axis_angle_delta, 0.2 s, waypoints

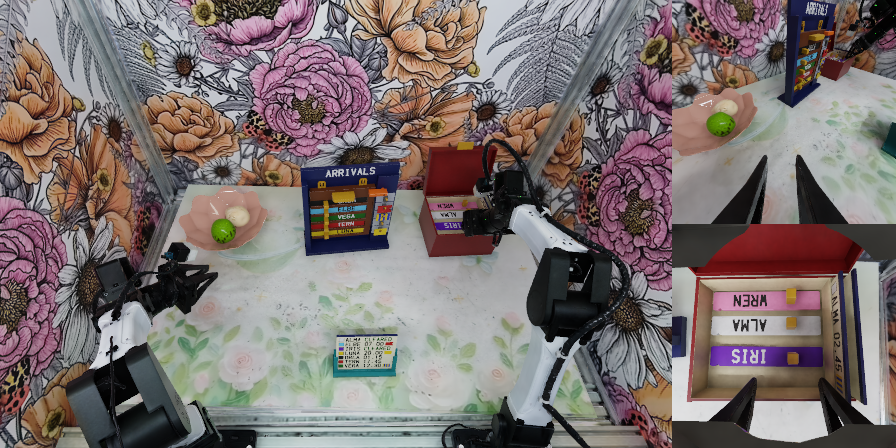R 512 -347 118, 53 2 -85, 6 -100 2, 67. L 316 328 177, 70 -62 -35, -66 -75 0, 26. Camera -140 58 887, 65 -2 -76, -1 -100 2

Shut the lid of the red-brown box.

right position: 0.3 1.0 9.3; rotation: 0.06 -1.00 0.00 20.9; gripper: 7.0
left position: 0.0 0.0 0.0; gripper: 2.6
